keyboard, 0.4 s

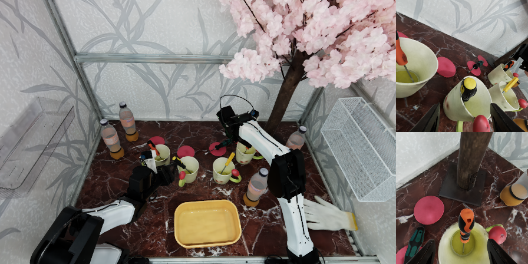R 245 736 641, 53 70 48, 72 -7 -69, 61. L -104 752 485, 45 31 84, 79 -57 -22, 62. Camera 886, 2 74 67, 100 -2 0

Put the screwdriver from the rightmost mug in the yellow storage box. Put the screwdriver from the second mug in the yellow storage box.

R> f1 w1 x1 L> x1
